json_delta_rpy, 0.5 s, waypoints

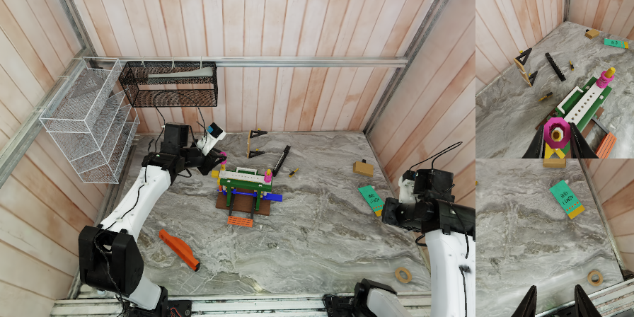R 197 -374 233, 45 -16 -88, -33 -94 0, 38. L 403 112 256, 48 -71 -52, -82 -57 0, 25. Camera -123 71 887, 63 -2 -78, -2 -100 0

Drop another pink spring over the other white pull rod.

{"right": {"position": {"x": 0.1, "y": 0.3, "z": 0.0}, "rotation": {"roll": 0.0, "pitch": 0.0, "yaw": 0.1}}, "left": {"position": {"x": 0.6, "y": 0.0, "z": -20.6}, "rotation": {"roll": 0.0, "pitch": -0.1, "yaw": 0.1}, "grip": 0.00}}
